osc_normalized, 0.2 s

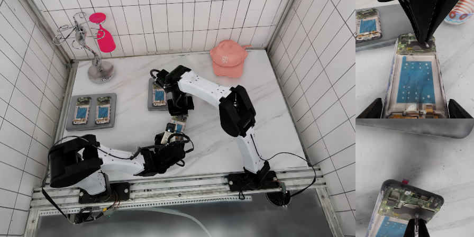R 289 -34 90, -9 -6 -99, 8 -100 5, 3. L 199 11 73, 81 -30 -50, -35 -94 0, 73. Camera -161 7 901, 47 -2 -88, -8 -100 -1

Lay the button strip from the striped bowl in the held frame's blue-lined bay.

[-0.062, 0.094, 0.004, 0.006, 0.008, -0.216, 1.00, 0.000, 0.000, 0.000, 0.000, 0.000, 0.000, 0.32]
